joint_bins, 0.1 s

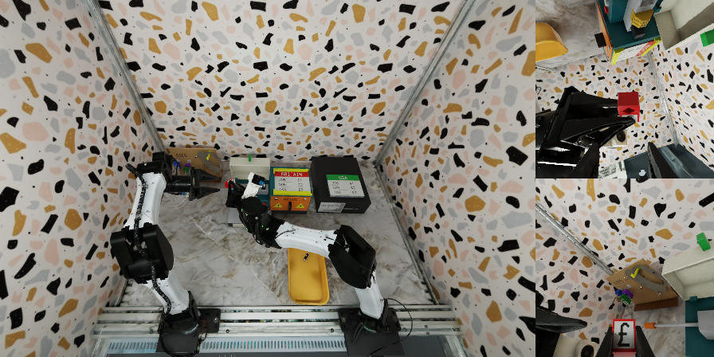R joints 58 120 87 33 32 44, 390 169 268, 89 46 0, 33 -64 -69, 18. L joints 12 103 97 -76 70 -80, 376 226 285, 25 -91 -34, 94 15 30, 41. Camera -100 59 905, 63 -2 -78, -1 -100 2

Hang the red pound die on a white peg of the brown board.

128 128 129 127 128 129 29 128 126 127 130 128 128 114
